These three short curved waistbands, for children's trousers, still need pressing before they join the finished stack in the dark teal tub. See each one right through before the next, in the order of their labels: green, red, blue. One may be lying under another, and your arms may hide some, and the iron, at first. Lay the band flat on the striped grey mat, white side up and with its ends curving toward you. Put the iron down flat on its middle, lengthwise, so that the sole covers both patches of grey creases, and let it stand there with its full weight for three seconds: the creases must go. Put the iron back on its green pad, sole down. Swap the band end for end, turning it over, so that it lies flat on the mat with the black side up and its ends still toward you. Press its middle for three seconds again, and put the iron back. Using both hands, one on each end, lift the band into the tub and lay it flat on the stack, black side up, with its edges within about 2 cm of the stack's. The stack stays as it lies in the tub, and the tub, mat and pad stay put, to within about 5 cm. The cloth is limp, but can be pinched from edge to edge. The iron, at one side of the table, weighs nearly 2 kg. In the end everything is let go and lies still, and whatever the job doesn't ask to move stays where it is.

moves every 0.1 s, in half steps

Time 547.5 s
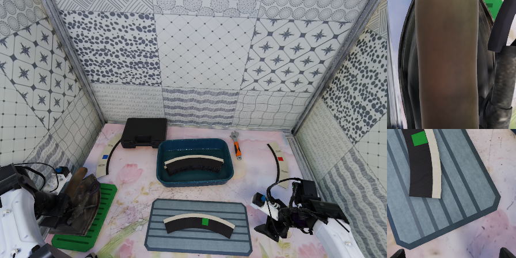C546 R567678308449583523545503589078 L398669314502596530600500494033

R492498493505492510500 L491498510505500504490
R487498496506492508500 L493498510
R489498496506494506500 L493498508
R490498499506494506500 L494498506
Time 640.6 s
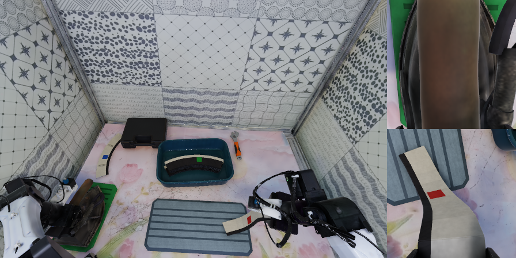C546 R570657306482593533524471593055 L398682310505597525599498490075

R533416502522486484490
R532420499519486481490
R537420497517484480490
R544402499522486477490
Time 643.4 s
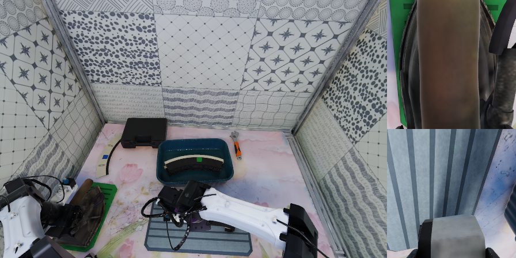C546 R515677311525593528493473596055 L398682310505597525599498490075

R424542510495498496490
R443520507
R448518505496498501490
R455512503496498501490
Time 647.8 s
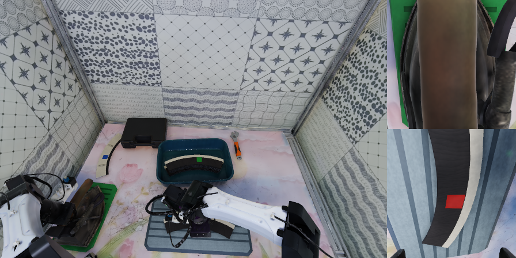C546 R518682308517597516503484599078 L398681311505597524599498489033

R553488510506514554500
R553486510506514554500
R553484510506512554500
R556484509507512552500
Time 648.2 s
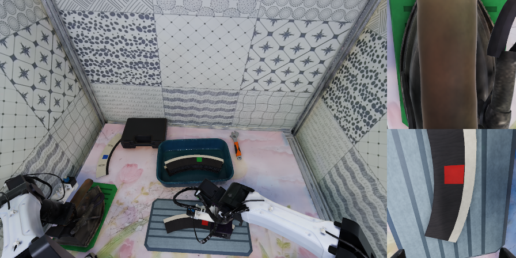C546 R532682307498599514517486598078 L398681311505597524599498489033

R556484507509510553500
R557486505507510550500 L498480506504498501490
R557486505507508550500 L494456513510498503490
R553486504508506549500 L490428520515498507490
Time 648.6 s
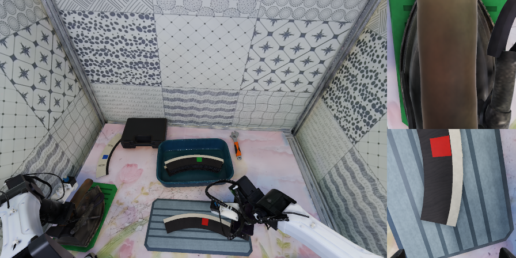C546 R546681307479597516531491595078 L398681311506597522599497490033

R551486503508504549500 L487400529524500512490
R529488501509498538500 L486396531527502515490
R527488500510496537500 L487402534528506517490
R526490498508496534500 L485414541534510519490
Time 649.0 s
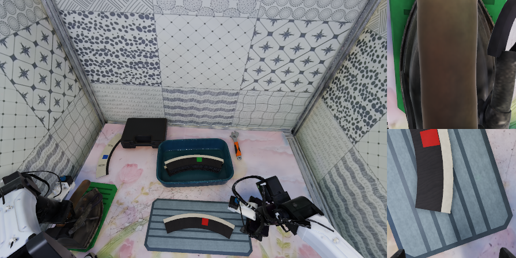C546 R555680308465592518538496592078 L399678309507598517600493496033

R534490498508500534500 L481420547536512520490
R516490495509494526500 L481422547536514520490
R507492490507490523500 L481422547535514522490
R507492492508492521500 L481424547536514520490
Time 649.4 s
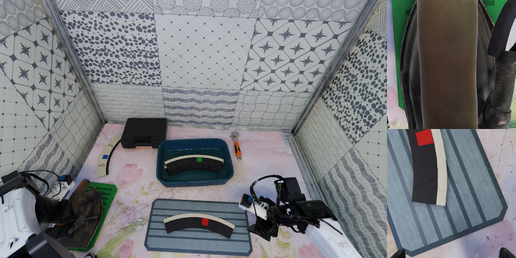C546 R561679308456587520541500591078 L398676309507598518600494496033

R513494493506496521500 L484428545536512520490
R511496493507496517500 L487438540533512516490
R506496494507496517500 L494454534527508513490
R506498494508496515500 L498472527521506507490
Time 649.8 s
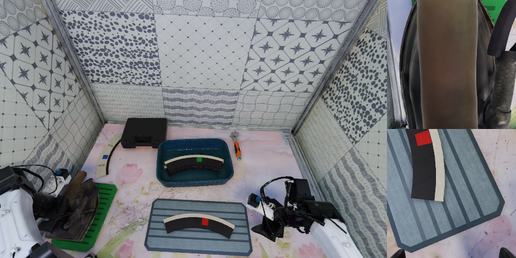C546 R564678308451584521542502591078 L397669312501596528600502491033

R508498494506498514500 L496490520512502502490
R508498494506498514500 L493498515508500502490
R502500494505498512500 L492498512
R495498494505496510500 L490498512
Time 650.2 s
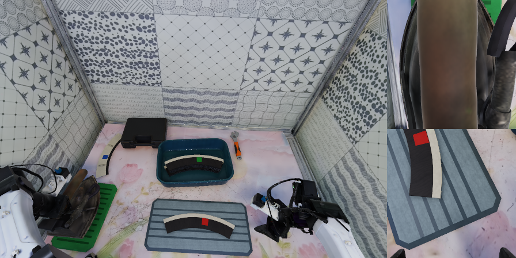C546 R567678308448582522543503590078 L397668313502595530599502490033

R491500495506496508500 L490500512
R492500498506498508500 L493500510
R494500498504498508500 L494500506
R494500498505500506500 L497502503
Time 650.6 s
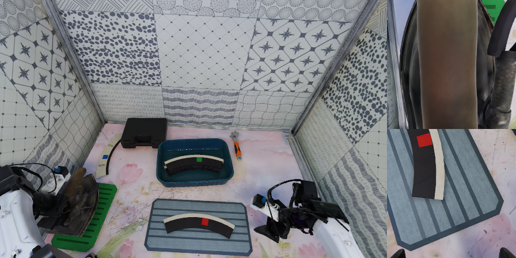C546 R566678307446581522542503591078 L396668315500595532599504490033

R496498501505500506500
hold
R499496502
hold
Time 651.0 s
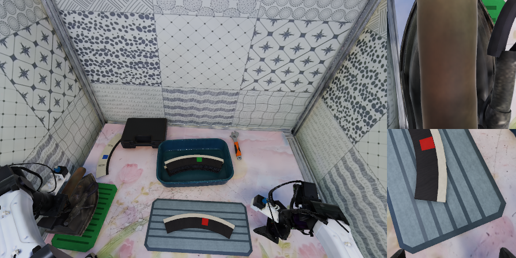C546 R566678306444580522542504591078 L396668315499595532599504491033

hold
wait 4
L519502500497512497490
L535500501495524496490
L559498500491538495490
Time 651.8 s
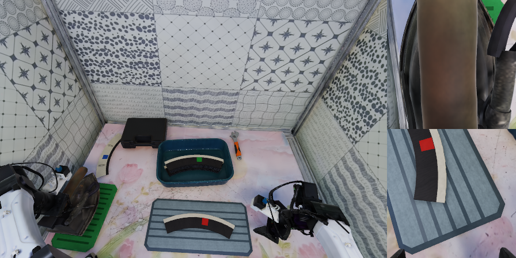C546 R566678307444580523542503591078 L397668316501595532599504486033

L578496497489550495490
L589492490485554493490
L593490485483556493490
L590484480483554495490
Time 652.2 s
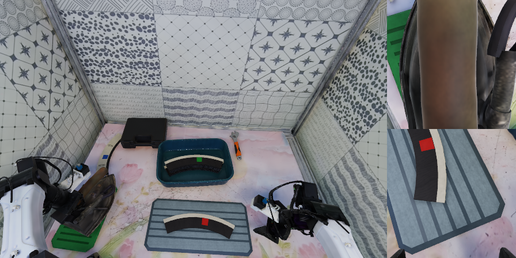C546 R566678307444580523542503591078 L409669318510596526591501460033

L589480478485554495490
L583476476485554495490
L582478473484552497490
L580480471482552497490
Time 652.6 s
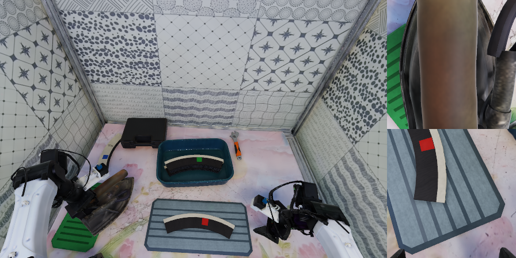C546 R566678307444580523542503591078 L422667320517596521576500436033

L580484466478552495490
L575488461474552496490
L572492458471552497490
L576496457471548497490
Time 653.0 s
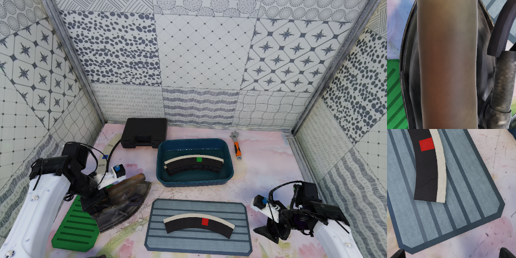C546 R566678307444580523542503591078 L434665321522597514556499417033

L579498456473546500490
L582498452476542503490
L582498452478538504490
L578500453477534505490
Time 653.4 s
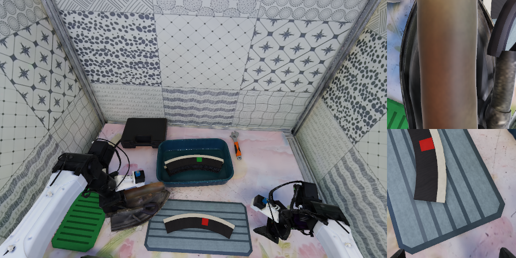C546 R566678307444580523542503591078 L450665319526596506532498405033

L572502458479532508490
L570502465482530509490
L568502469486532510490
L567502473488530513490
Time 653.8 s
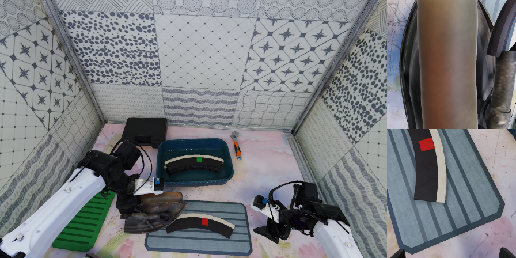C546 R566678307444580523542503591078 L465665316527596499511496401033

L564504476489526513490
L562506482491518514490
L559506485496510513490
L559506487496504513490
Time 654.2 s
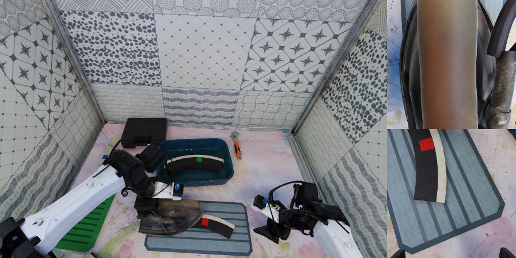C546 R566678307444580523542503591078 L478667315527596495498495400033

L559506491498502514490
L562504496500502513490
L563504501502504513490
L560502504505502512490
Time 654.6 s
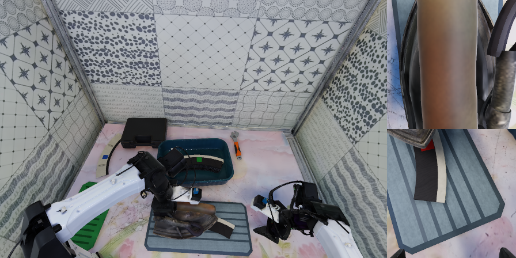C546 R566678307444580523542503591078 L493669314525596492492494400033

L557500505505502510490
L544516506507500511490
L534530506507500511490
L512548508507498513490
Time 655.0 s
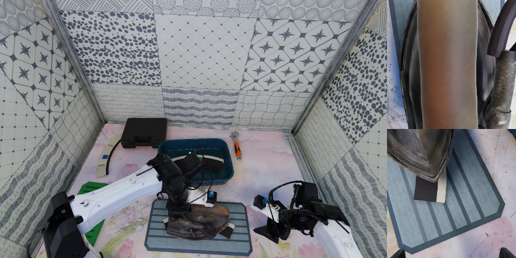C546 R566678307444580523542503591078 L505672314527596493489495401033

L493558508506498514490
L479562506506496514490
L472548504505496516490
L470542501503498516490
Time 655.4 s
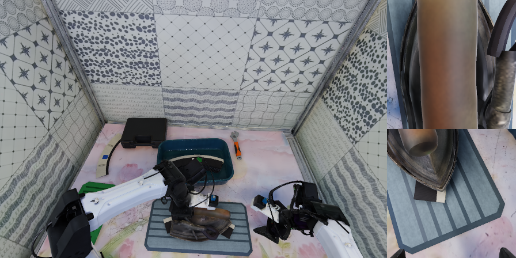C546 R566678307444580523542503591078 L506680314526596493490496401033

L474534502504498514490
L476536503505498512490
L474538502504500514490
L472544502504500514490
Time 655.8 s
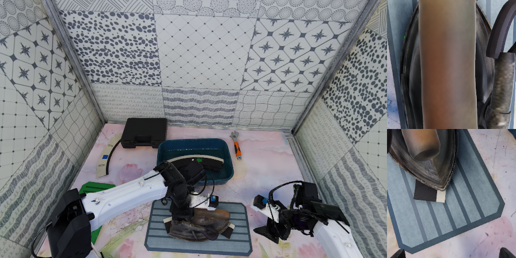C546 R566678307444580523542503591078 L506680314527596494491496401033

L472550502503500516490
L472554502503500516490
L472560504503500518490
L472560504503500518490
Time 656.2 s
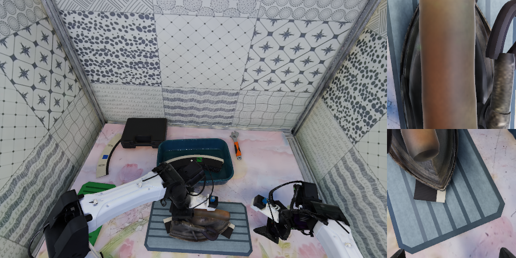C546 R566678307444580523542503591078 L506681314529595494491497400033

L472560504502500520490
L472560504502500520490
L472560504502500521490
L472560504502500521490
L472560504502500521490
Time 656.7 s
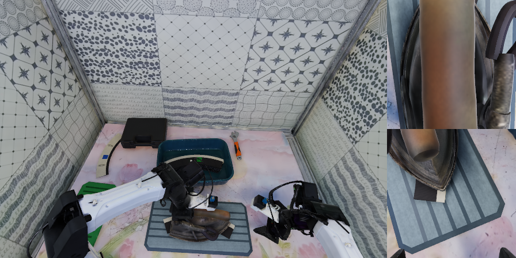C546 R566678307444580523542503591078 L506681314530595494491497400033

L471558506502500521490
L471558506502500521490
L471558506502500521490
L472558504502500521490
L472558504502500521490
L472558504502500521490
L471558506502500521490
L500500500500500500490
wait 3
L499502502500500500540
L497502501500500500540
L494504500499500504536
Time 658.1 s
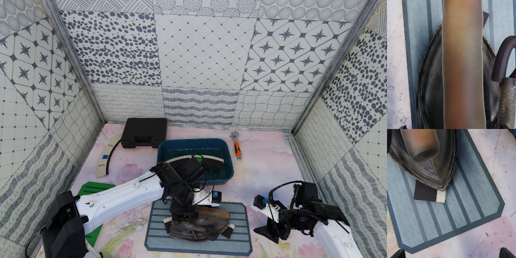C546 R566678307444580523542503591078 L514675317543590498490503401071

L455534482492498525506
L438556472486498538500
L436558471486498538500
L438556472486498538500
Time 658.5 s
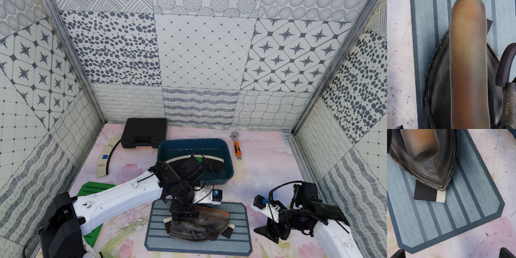C546 R566678307444580523542503591078 L514675317544590500490505401075

L443550474485498533500
L457534476488498526500
L467518479490500518500
L474510483494500519500
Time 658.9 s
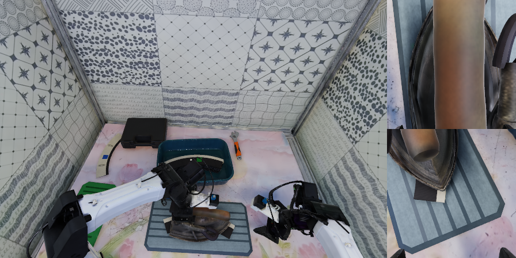C546 R566678307444580523542503591078 L508680315532595497491500400075

L476508490497500524500
L487504496498500518500
L496494499501500509500
L502488501
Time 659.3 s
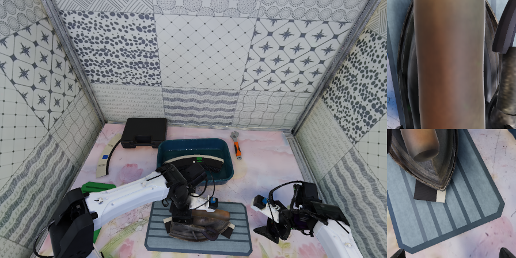C546 R566678307444580523542503591078 L505683314523597495490497400075

L504486499
L506486500
L508484500
L508484500
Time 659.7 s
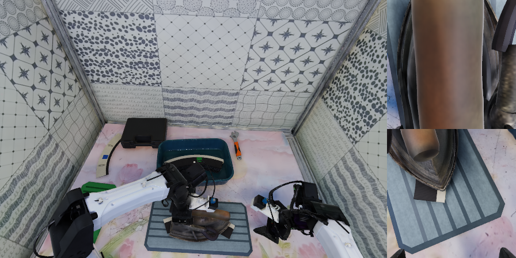C546 R566678307444580523542503591078 L505682314523597496490498401075

L508486500
L504492499
L501496498
L500496500
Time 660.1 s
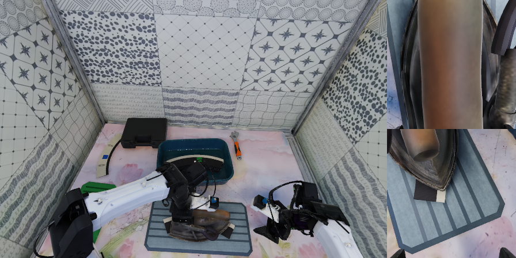C546 R566678307444580523542503591078 L506682314523597496490498400075

L500496500
L500496500
L500496500
hold
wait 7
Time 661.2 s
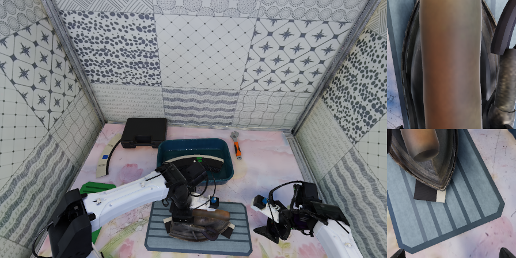C546 R566678307444580523542503591078 L506681314524597496491499400075

L501502498498500499460
L501500498498500499460
L501500498500500500460
L500502500499500502464
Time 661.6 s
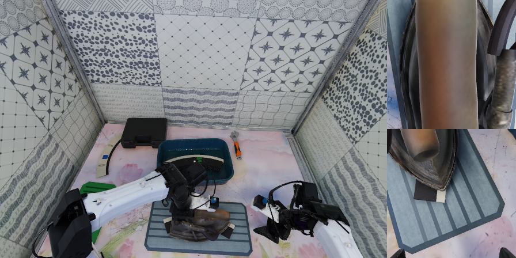C546 R566678307444580523542503591078 L506681314524597495490498400033

L499502502501500503468
L499502504501500503468
L501500503502500501468
L506478506504500495490
L514456509505500489490
L524428512510500482490
L531400514514502475490
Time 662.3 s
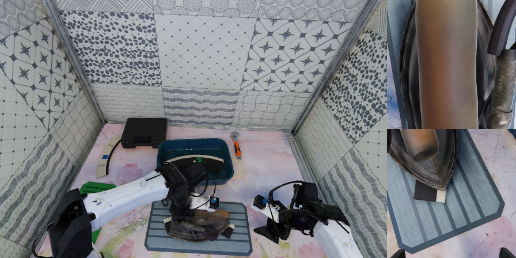C546 R566678307444580523542503591078 L505681314523597495491497400033

L534392517515502473490
L538398518515502471490
L550406522517502466490
L557410524518502462490
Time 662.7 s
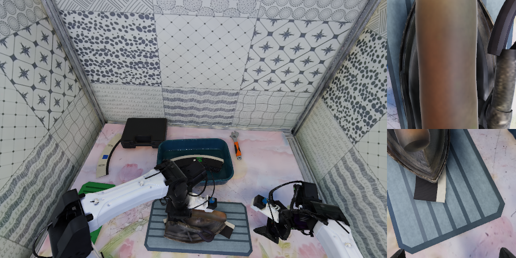C546 R566678307444580523542503591078 L502679312518598493491495401033

L559410525518502462490
L559410527518502462490
L559410525518502462490
L557416524518502462490
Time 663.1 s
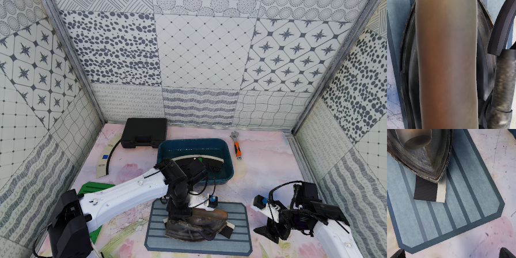C546 R566678307444580523542503591078 L504676313520598495491497400033

L552426521515502465490
L541440515512502468490
L531452510508502475490
L503468505503500484490
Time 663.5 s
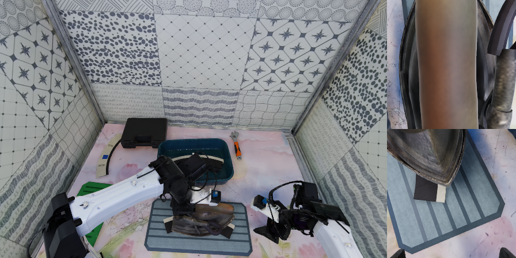C546 R566678307444580523542503591078 L507669315530596499490502400033

L478484504498498493490
L447494502496496501490
L420504500491494508490
L401516496489492513490
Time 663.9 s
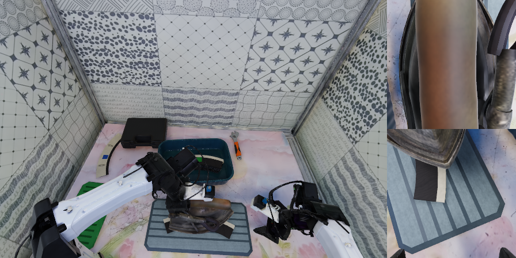C546 R566678307444580523542503591078 L502664316534594500494502400033

L390528489486494519490
L391536480481496521490
L395538475478498523490
L399538475478498523490
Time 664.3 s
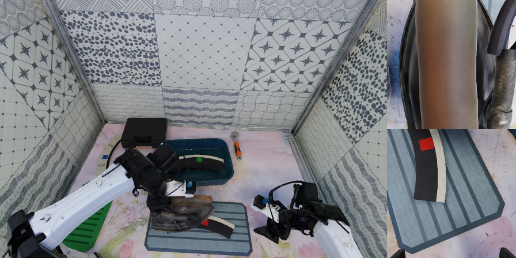C546 R566678307444580523542503591078 L488663316529596500500500400033

L399536475477500520490
L397536474475498519490
L394538471473494521490
L393542467471486518490
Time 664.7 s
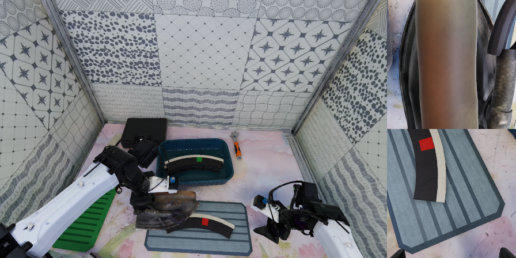C546 R566678307444580523542503591078 L472662318526597501508499400033

L394542463471482514490
L393542460469476511490
L396542459468472509490
L401542461465472506490
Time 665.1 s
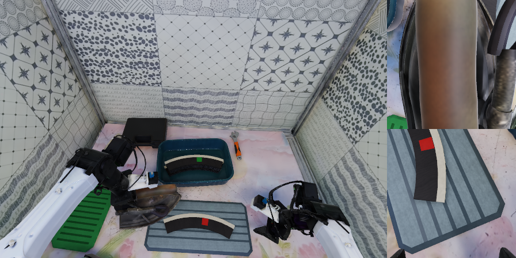C546 R566678307444580523542503591078 L456661319524597506526500404033

L408544461463472503490
L413546458463470499490
L418548453463470497490
L426548448462468494490
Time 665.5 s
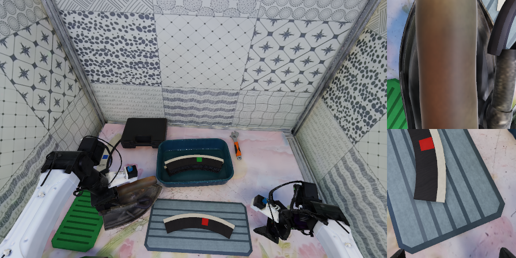C546 R566678307444580523542503591078 L440661320521597512547500412033

L435550446463466492490
L442552444464462489490
L446554443464458487490
L450556445467456485490
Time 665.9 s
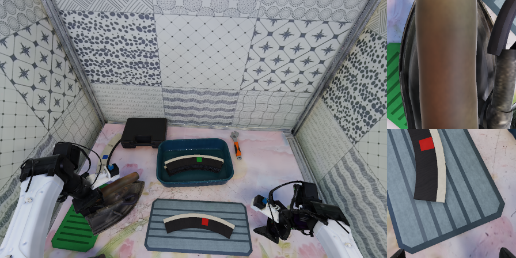C546 R566678307444580523542503591078 L427663318517597515567500426033

L454556448467454485490
L455558450469452484490
L454558454472450483490
R485508495498502493500 L455560457474448481490
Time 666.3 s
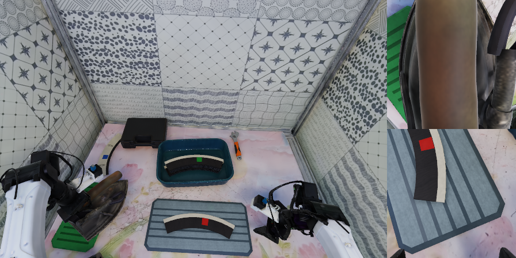C546 R566678307444580523542503591078 L417664315514597518582499443033

R469516490494504486500 L458558460474448481490
R452524485490506478500 L461558463477450480490
R448530486487514473500 L461558463477454480490
R449534490487520469500 L459566464477452478490
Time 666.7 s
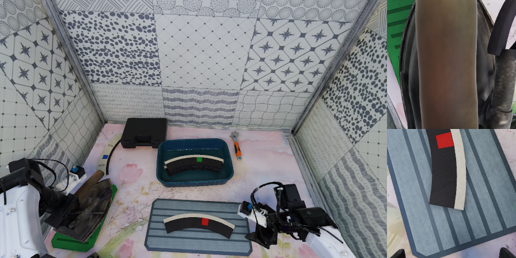C546 R558681302450585516537503593078 L407666313508597523594500467033

R451536495487526467500 L458572466479450479490
R475522507495528475500 L474592471478462476490
R496512520500528485500 L489606476478476476490
R507500525504524493500 L502610480478488476490
